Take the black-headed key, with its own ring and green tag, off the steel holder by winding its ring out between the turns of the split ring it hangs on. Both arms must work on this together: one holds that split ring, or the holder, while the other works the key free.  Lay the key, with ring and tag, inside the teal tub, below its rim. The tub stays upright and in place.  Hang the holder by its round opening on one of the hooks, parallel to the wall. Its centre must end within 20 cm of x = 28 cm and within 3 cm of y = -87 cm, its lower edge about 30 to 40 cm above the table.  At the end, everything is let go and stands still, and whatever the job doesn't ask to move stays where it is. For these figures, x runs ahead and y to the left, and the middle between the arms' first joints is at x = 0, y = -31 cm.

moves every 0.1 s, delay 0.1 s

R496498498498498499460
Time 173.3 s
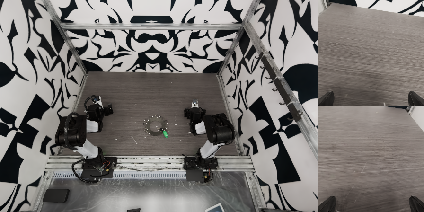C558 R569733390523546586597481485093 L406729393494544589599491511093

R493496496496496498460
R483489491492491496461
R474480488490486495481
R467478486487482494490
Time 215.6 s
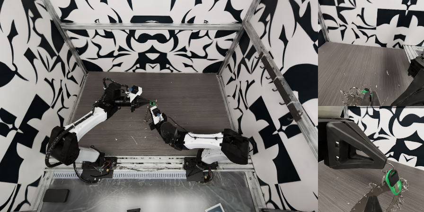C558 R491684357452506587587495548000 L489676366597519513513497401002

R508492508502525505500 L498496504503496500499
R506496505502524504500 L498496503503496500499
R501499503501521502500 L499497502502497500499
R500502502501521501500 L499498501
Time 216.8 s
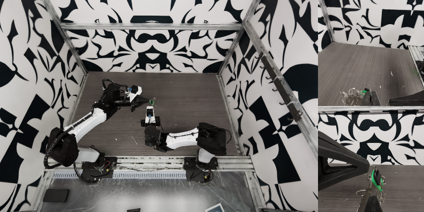C558 R492682359496500600600499504000 L488675367597519517518499402002

R497503499
R498503500
R499503500
R499502500
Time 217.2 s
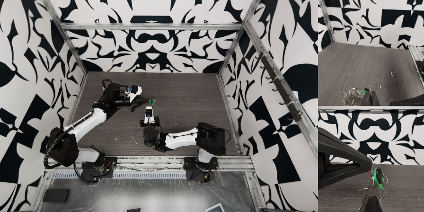C558 R491682359496501600600497504000 L488675367597519517518499402002

hold
hold
hold
hold
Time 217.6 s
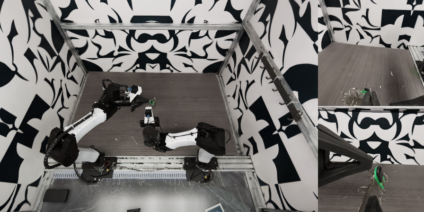C558 R491683359496501600600497504000 L488675367597519517518499402002

R499496502501500500514
R499493503501500500512
R499491505501500501509
R499489507
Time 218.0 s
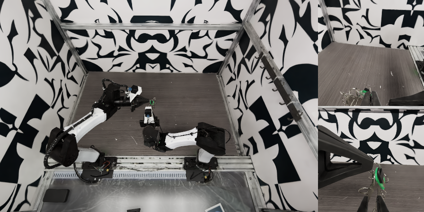C558 R490682359496501600600497504012 L488675367597519517518499402002

R500492509
R500494511
R501497509
R500498506
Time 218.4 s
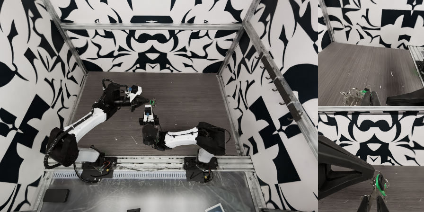C558 R490680360497500600600499503012 L488675367597519517518499402002

R500499504
R500499504
R500499504
R500499504
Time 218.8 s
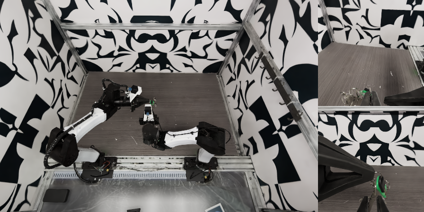C558 R490680361497501600600498503012 L488675367597518517518499402002

R500499503
R500499501
hold
hold
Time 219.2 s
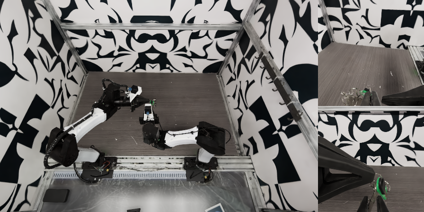C558 R490680362496501600600498504012 L488675367597518517517499402002

hold
R502498501
R503497501
R502497504
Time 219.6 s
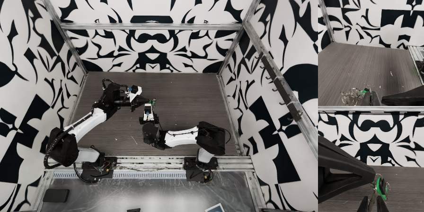C558 R490680362496500600600497504012 L488675367597518517517499402002

R502496505
R501496506
R500496506
R500497504
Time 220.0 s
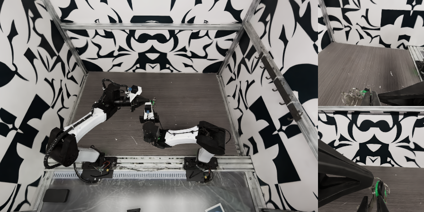C558 R490680364497501600600497503012 L488675367597518517517499402002

R500498502
hold
hold
hold
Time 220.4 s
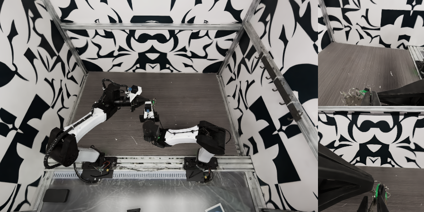C558 R490679364497501600600497504012 L488675367597518517517499402002

hold
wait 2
R502499500
R502498500500500501494
R503498500500500501494
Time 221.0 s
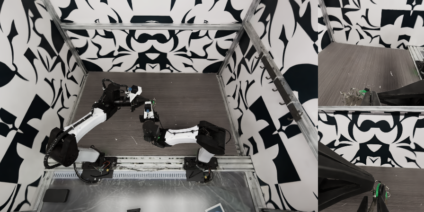C558 R490680364496501600600496504010 L488675367597518517517499402002

R503498500500500501492
R503499500
R502499500
R502499499
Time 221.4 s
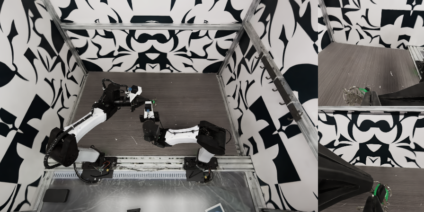C558 R490680365497501600600497503002 L488675367597518517517499402002

R502499499
R502499499
R502499499
R502499499
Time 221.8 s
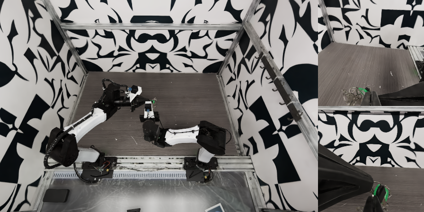C558 R490679365496501600600497504002 L488675367597518517517499402002

R502500499
hold
R501502500
hold
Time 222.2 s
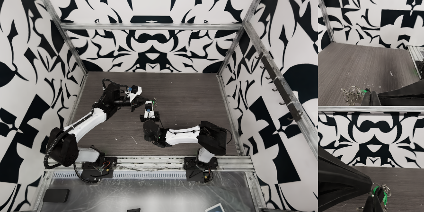C558 R491679365496501600600497504002 L488675366597518517517499402002

hold
hold
hold
hold
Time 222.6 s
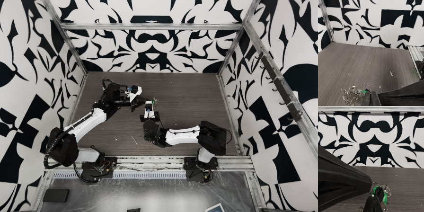C558 R491679365496501600600497504002 L488675366597518517517499402002

hold
hold
hold
hold
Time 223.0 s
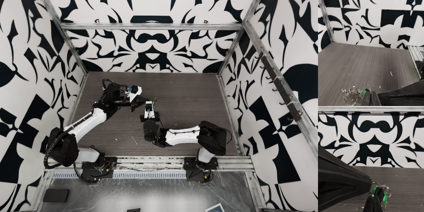C558 R491679365496501600600498504002 L488675366597518517517499402002

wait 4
R500500498499499503499
R499500497498497507499
R499500496498496510499
R498500495498495512499
R497500495498494512499
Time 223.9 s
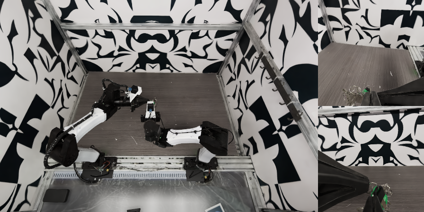C558 R491679364494501600600505506002 L488675366597518517517499401002

R496500495498494512499
R495500496498494513499
R494500496498494513499
R494499496497495517499
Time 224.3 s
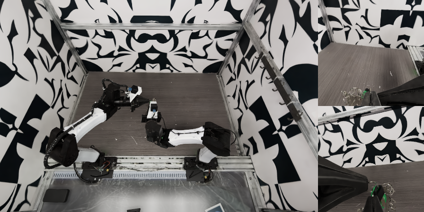C558 R491679363490502599598519510002 L488675366597518517517499401002

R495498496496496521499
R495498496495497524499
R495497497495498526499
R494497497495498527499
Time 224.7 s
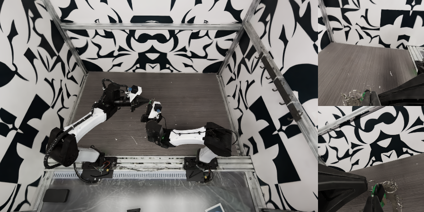C558 R490679363487502599592539511001 L488675366597518517517499401002

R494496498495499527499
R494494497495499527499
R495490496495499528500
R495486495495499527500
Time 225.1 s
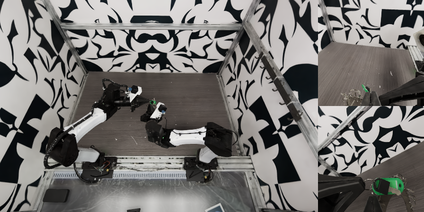C558 R490680363486503599578562509000 L488675366597519517517499402002

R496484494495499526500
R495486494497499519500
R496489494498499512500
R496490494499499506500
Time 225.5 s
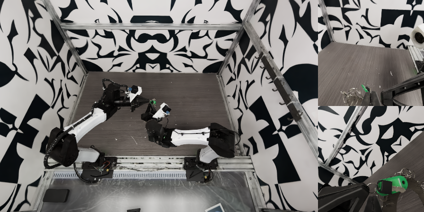C558 R491677362486504599561579506000 L488675366597519517517499402002

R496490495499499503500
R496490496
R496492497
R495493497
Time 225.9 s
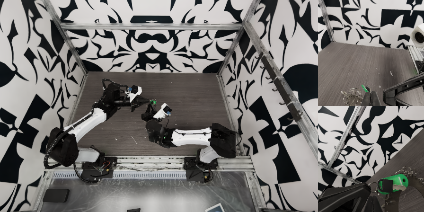C558 R491676362485504599558581505000 L488675366597519517517499402002

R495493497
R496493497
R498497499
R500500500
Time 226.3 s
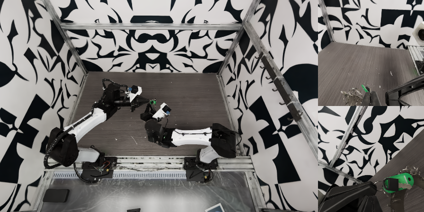C558 R490674361484504599557582506000 L488675366597519517517499402002

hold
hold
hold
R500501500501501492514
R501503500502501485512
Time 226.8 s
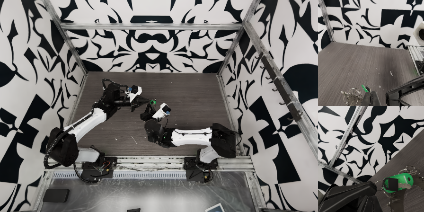C558 R490674361485504599558581506001 L488675366597519517517499402002

R500505500503502479509
R500507500503502475500
R499508500503502473500
R498510500503502472500
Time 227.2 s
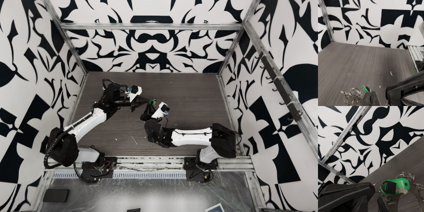C558 R491674361487504599571570506012 L488675366597519517517499402002

R497511501503503471500
R497511501504503471500
R497510501504503472500
R498508500504502473500
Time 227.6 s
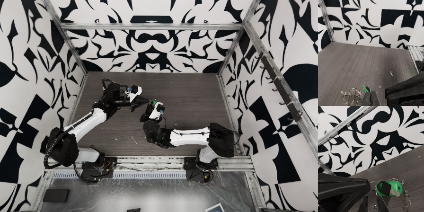C558 R491676361491504599588547506012 L488675366597519517517499402002

R498509501503502473500
R498510502503502473500
R498511503503503473500
R498511504503503472500
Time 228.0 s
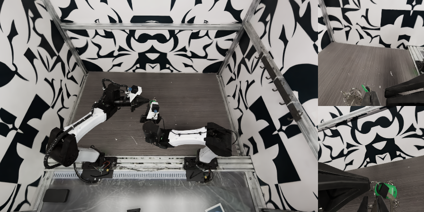C558 R491676361493503600597524506012 L488675367597519517517499402002

R499510504503502477500
R499509503503502481500
R500508503502501488500
R500510502501501493500
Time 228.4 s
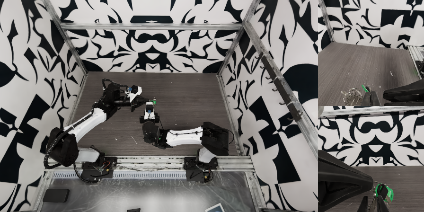C558 R490677361495501600600502504012 L488675367597519517517499402002

R500511502500501496500
R500512501
R500512502
R500512502
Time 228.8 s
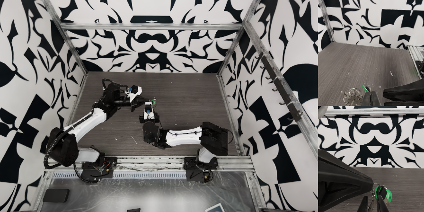C558 R490676362496500600600499504012 L488675367597519517517499402002

R500511501
R500509500
R500504500
hold
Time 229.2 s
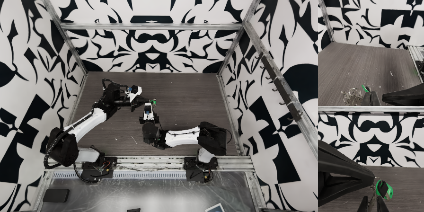C558 R490679362496501600600497504012 L488675367597519517517499402002

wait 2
R501502501
R502504501
R502507502
R502508502
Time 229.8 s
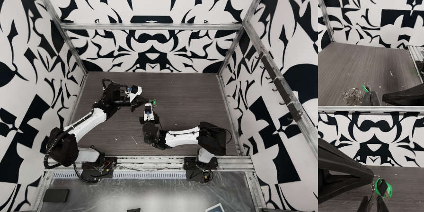C558 R490680362496501600600497504012 L488675367597519517517499402002

R501505503
R501505503
R500505504
R500504506
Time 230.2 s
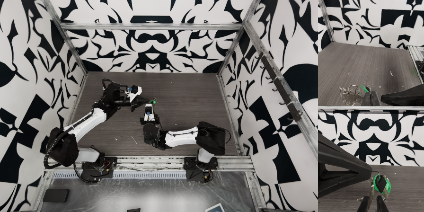C558 R491682362497501600600497503012 L488675367597519517517499402002

R499504507
R499503506
R499503503
R499502502
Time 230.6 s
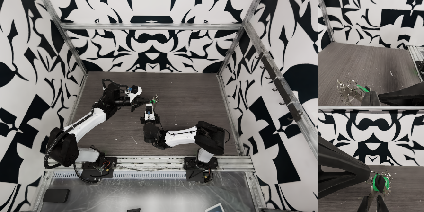C558 R491682363498501600600498502012 L488675367597519517517499402002

R499502502
R499502502
R499503502
R499503502
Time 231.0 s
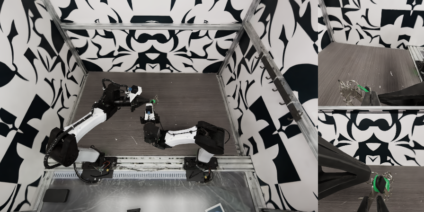C558 R491682363497500600600498503012 L488675367597519517517499402002

R500503501
R500502501
hold
hold
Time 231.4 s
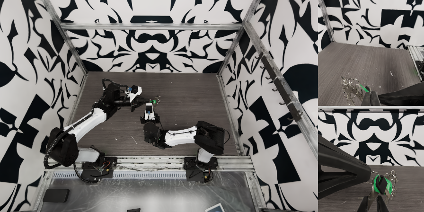C558 R491683364497501600600497503012 L488675367597519517517499402002

hold
hold
hold
hold
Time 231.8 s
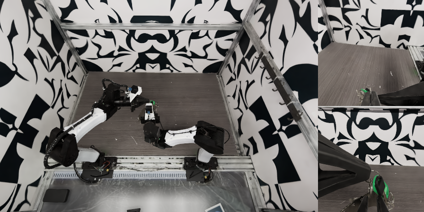C558 R491683364497501600600497503012 L488675367597519517517499402002

hold
hold
hold
hold
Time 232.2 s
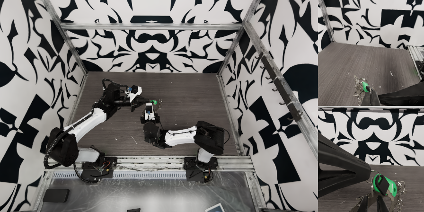C558 R491683364497501600600497503012 L488675367597519517517499402002

hold
hold
hold
hold
